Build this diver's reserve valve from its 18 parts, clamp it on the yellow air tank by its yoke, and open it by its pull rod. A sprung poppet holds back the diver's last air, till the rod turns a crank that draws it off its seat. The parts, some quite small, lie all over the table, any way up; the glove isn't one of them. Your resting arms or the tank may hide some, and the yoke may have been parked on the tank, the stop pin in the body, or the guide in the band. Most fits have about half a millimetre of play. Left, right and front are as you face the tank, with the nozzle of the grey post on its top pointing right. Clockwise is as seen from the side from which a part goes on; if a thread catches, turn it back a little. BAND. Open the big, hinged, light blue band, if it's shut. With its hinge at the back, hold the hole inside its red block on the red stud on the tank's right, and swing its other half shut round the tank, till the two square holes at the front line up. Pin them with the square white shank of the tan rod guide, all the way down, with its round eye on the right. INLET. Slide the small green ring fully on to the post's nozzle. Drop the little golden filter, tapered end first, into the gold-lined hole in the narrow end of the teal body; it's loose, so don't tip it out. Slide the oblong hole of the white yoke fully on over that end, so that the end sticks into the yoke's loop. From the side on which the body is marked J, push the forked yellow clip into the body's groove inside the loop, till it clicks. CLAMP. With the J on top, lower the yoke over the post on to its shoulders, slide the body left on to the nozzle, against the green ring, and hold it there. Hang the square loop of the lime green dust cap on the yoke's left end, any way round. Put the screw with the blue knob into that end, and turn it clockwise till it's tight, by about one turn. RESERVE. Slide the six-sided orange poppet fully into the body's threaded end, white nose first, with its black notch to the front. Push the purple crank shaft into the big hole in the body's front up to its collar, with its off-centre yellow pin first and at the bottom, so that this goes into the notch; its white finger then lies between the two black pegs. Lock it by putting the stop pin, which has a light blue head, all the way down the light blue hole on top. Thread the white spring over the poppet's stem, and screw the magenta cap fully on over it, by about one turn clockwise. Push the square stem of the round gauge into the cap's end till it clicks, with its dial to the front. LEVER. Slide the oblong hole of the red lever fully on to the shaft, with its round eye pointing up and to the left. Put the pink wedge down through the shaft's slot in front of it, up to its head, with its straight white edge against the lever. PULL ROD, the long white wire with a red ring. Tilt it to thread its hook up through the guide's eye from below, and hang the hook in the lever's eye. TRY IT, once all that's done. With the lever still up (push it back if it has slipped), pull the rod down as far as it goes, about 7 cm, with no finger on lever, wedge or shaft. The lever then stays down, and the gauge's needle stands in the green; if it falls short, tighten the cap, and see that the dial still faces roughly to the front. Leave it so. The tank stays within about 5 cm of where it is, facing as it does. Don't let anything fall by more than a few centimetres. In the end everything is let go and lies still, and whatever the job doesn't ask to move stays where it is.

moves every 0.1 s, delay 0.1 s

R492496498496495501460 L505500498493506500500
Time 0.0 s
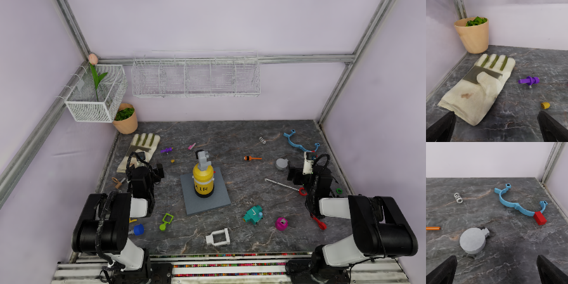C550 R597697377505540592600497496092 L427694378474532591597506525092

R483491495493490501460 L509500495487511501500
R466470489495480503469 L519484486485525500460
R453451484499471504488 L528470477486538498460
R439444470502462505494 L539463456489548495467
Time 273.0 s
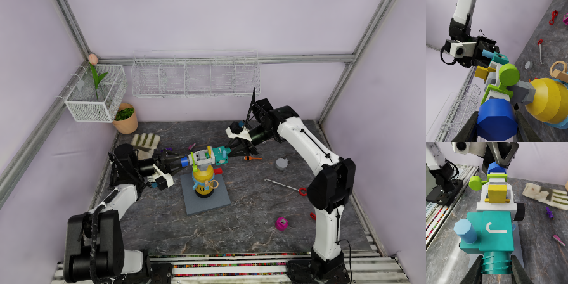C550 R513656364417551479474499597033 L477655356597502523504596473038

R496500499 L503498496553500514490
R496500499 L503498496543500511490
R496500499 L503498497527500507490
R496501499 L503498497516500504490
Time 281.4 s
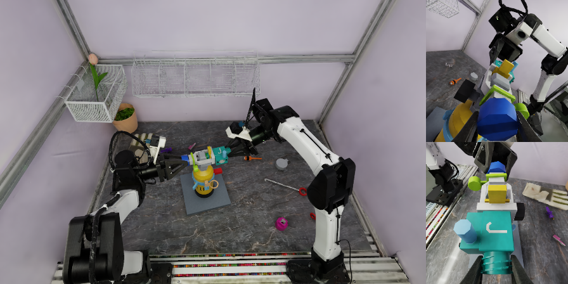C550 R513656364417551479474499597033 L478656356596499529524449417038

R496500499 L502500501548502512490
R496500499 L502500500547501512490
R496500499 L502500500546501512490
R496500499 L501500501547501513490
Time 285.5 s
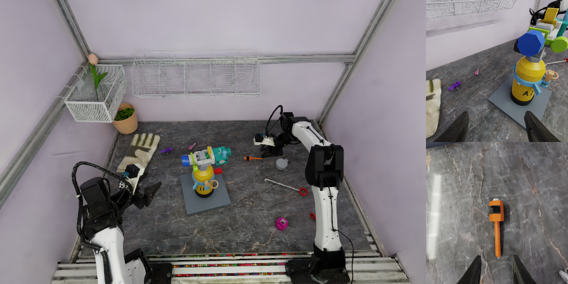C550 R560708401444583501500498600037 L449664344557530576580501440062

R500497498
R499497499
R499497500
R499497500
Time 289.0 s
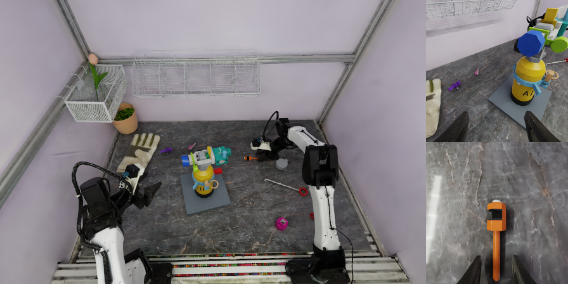C550 R556717402440580500496497600037 L449664344557530576580501440062

hold
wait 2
R503501500499501500500
R505502500
R505501500
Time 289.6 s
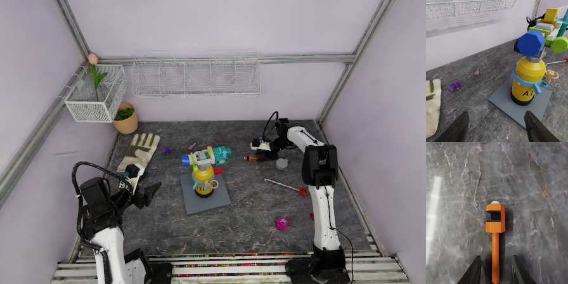C550 R556718402439579500496497600037 L449664344557530576580502440062

R504501500
R503500500
R503500500
R503500500
R503499500
R503499500
R503499500
R503499500
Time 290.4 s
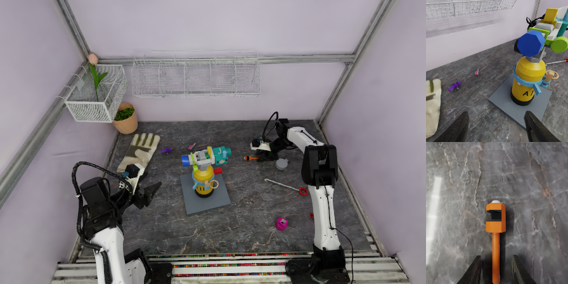C550 R556718402439579500496498600037 L449664344557530576580502440062

hold
hold
hold
hold
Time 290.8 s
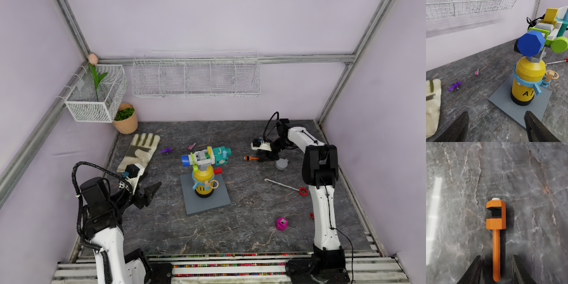C550 R557718402439579499497498600037 L449664344557530576580502440062

hold
R499500500501500499463
R499500500501500499463
R499500500501500499486
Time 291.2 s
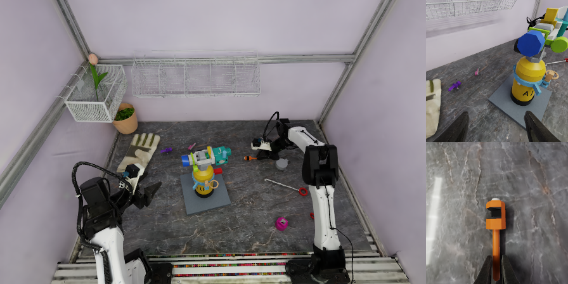C550 R557718402439579499497498600010 L449664344557530576580502440062

R500500500501501499494
R501500500501501499494
R501500500500501499494
R501488499500501500494
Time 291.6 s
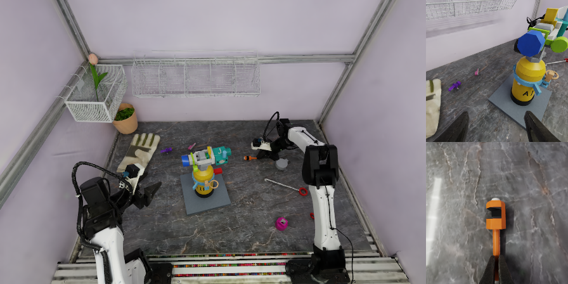C550 R557718402439579500497498600007 L449664344557530576580502440062

R501476498499501501494
R501470499499500500494
R501465500500500499494
R500469503
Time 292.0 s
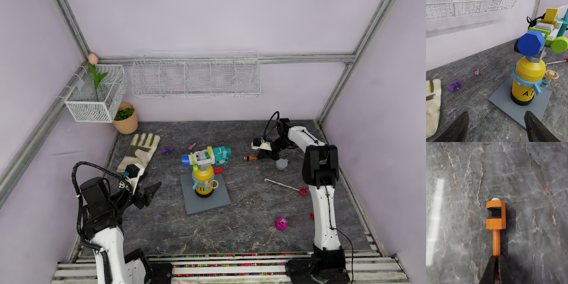C550 R557716401439579499497499600007 L449664344557530576580502440062

R501478500
R501482499
R501483501
R500483502
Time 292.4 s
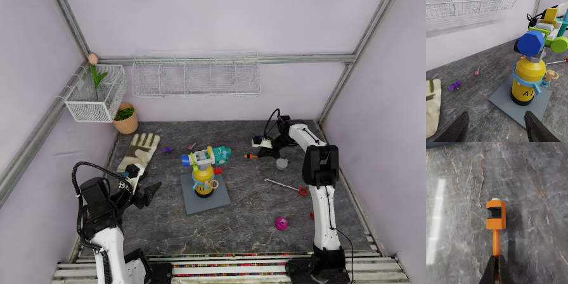C550 R557713401439579498497501600007 L449664344557530576580502440062

R500482503503500500494
R500484503503500501494
R500486502
R500491501
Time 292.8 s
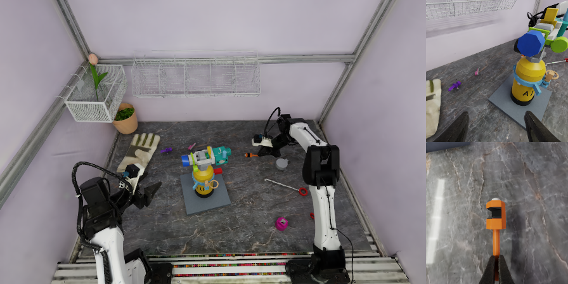C550 R557711402439579499497499600007 L449664344557530576580502440062

R499496500
hold
hold
hold
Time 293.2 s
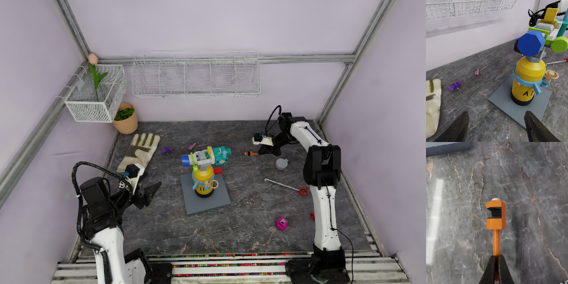C550 R557709402439579500497498600007 L449664344557530576580502440062

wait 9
R500502500
R500502500
R500502500
R501491499
R503478498499501500494
R512463499504502499494
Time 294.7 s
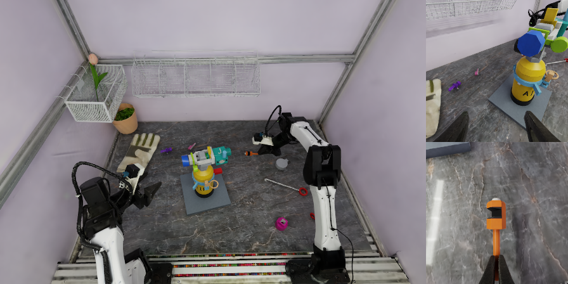C550 R557708402439579500497498600007 L449664344557530576580502440062

R521450501509504498494
R513435491516501497494
R501425482521498495494
R485426472523495494494
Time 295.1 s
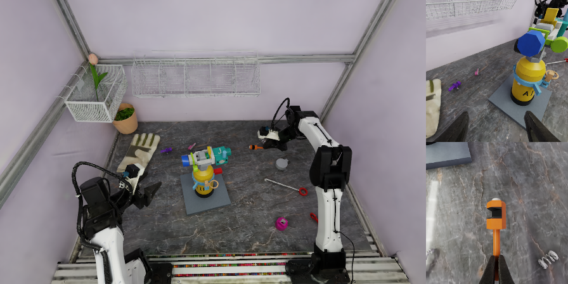C550 R561693400439579508500490600007 L449664344557530576580502440062

R473431468524493494494
R467442463523492494494
R467451462521492494494
R469460464519494494494
